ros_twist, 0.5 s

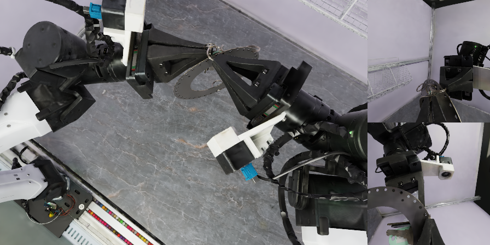R 336 64 449, -3 99 11, 15 -10 98, 2. L 338 105 433, 54 -80 26, -83 -55 7, 2. Camera 169 7 769, 22 16 -96, 58 -81 0

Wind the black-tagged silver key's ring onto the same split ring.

right_twist: {linear: {x: 0.001, y: 0.000, z: -0.001}, angular: {x: 0.00, y: 0.00, z: 0.00}}
right_gripper: {position: 0.000}
left_twist: {linear: {x: 0.003, y: -0.002, z: 0.002}, angular: {x: -0.24, y: -0.16, z: -0.09}}
left_gripper: {position: 0.000}
